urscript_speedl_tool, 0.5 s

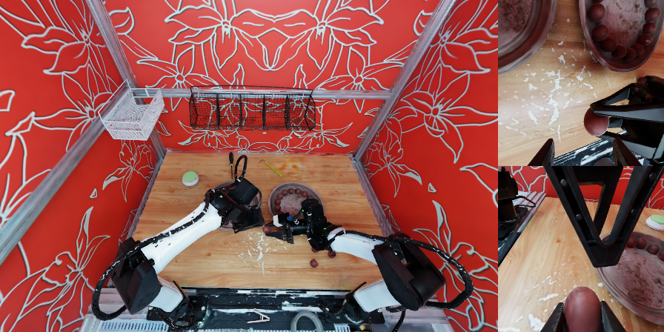R 79 739 329, -95 30 4, 1 -11 99, 28. L 32 695 334, 46 87 17, 88 -47 2, 52. Camera 861, 0 75 66, 100 -1 0

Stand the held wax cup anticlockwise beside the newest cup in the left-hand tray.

speedl(in_tool([-0.012, -0.001, 0.008, -0.04, 0.07, 0.05]), a=5) # right
rq_move(194) # right
speedl(in_tool([-0.002, 0.004, 0.010, -0.04, -0.03, 0.12]), a=5) # left
rq_move(117) # left
